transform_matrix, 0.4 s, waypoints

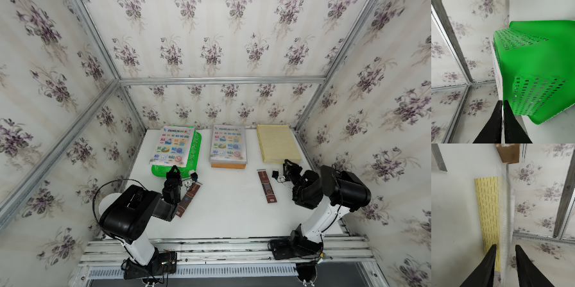R 385 -404 63, 98 1 -20, 20 -3 98, 31. L 395 218 102, 99 9 -15, -15 3 -99, 2. Camera -40 43 786, 65 -6 -76, -10 -99 0
right matrix: -0.007 0.203 0.979 0.385 0.999 -0.033 0.014 -0.404 0.035 0.979 -0.203 0.063; gripper: 0.031
left matrix: 0.081 -0.149 0.985 0.395 -0.996 0.034 0.087 0.218 -0.046 -0.988 -0.146 0.102; gripper: 0.002

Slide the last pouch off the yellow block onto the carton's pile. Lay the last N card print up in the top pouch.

right matrix: -0.008 0.158 0.987 0.396 1.000 -0.026 0.013 -0.407 0.028 0.987 -0.158 0.060; gripper: 0.032
left matrix: 0.074 -0.097 0.992 0.397 -0.997 0.031 0.078 0.218 -0.038 -0.995 -0.095 0.138; gripper: 0.000
